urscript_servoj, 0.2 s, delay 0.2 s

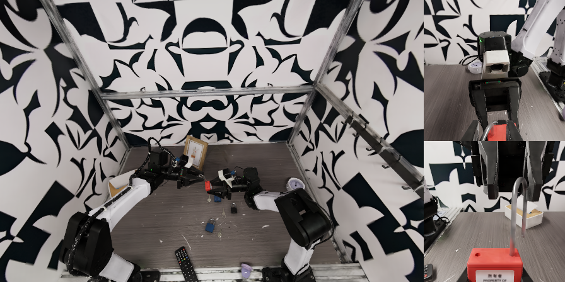R joints 23 104 45 59 -69 2, 302 -3 209, -5 100 0, 100 5 -3, 38. L joints -18 92 67 -6 72 31, 316 32 277, -5 -98 -17, -100 5 1, 27. Camera -62 -17 877, 70 0 -72, -2 -100 -2
servoj([0.3943, 1.8169, 0.7909, 1.0236, -1.2103, 0.0409]) # right
rq_move(152) # right
servoj([-0.3103, 1.6114, 1.1738, -0.1003, 1.2485, 0.5396]) # left
rq_move(182) # left

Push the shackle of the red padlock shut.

servoj([0.3943, 1.8169, 0.7899, 1.0236, -1.2107, 0.0409]) # right
rq_move(255) # right
servoj([-0.2955, 1.6093, 1.1736, -0.1315, 1.2674, 0.5668]) # left
rq_move(225) # left
